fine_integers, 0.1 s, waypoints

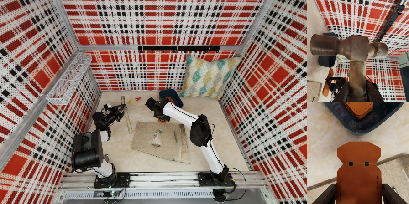R 392 -17 111, 41 -25 -88, -39 -92 8, 64. L 391 257 222, 76 -65 2, 4 7 100, 21. Camera -123 75 884, 64 -1 -76, -1 -100 1
39209,-1675,11112,28334,-5550,6899,6390,39116,25712,22177,14152,7225,6244,2075

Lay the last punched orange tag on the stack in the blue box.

45296,-2972,14429,29948,-953,8146,5898,39132,25702,22196,14171,7174,6211,0
